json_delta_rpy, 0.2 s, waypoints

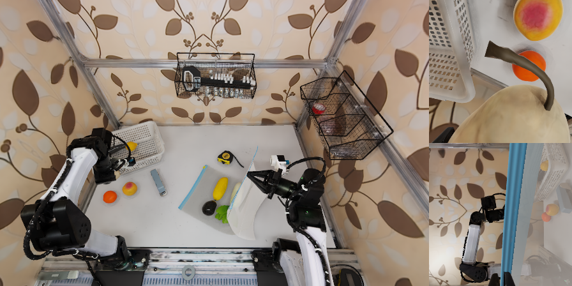R 208 -176 314, 44 90 -3, -1 -3 -100, 3. L 285 401 182, 12 34 -93, -89 -38 -25, 69. Camera -114 -57 882, 63 1 -78, 0 -100 -1

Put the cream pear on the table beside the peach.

{"right": {"position": {"x": -0.2, "y": 0.1, "z": 0.0}, "rotation": {"roll": 0.0, "pitch": 0.0, "yaw": 0.1}, "grip": 0.01}, "left": {"position": {"x": -35.7, "y": -9.3, "z": -13.7}, "rotation": {"roll": 0.5, "pitch": -0.4, "yaw": 4.5}, "grip": 0.69}}
